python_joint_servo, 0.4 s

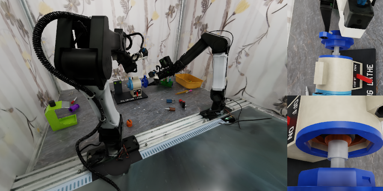R joints 24 102 53 16 -27 -71, 391 -39 104, 48 72 -50, 71 1 70, 49. L joints -26 72 64 -34 21 62, 300 93 238, 47 -61 -64, -83 -5 -56, 23. Camera -328 326 430, 80 -37 -48, -42 -91 0
right.servo_j([0.423, 1.781, 0.919, 0.275, -0.477, -1.244])
right.gripper.move(0.049)
left.servo_j([-0.448, 1.256, 1.116, -0.587, 0.364, 1.084])
left.gripper.move(0.023)

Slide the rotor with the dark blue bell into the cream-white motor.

right.servo_j([0.460, 1.805, 0.941, 0.299, -0.428, -1.221])
right.gripper.move(0.008)
left.gripper.move(0.022)
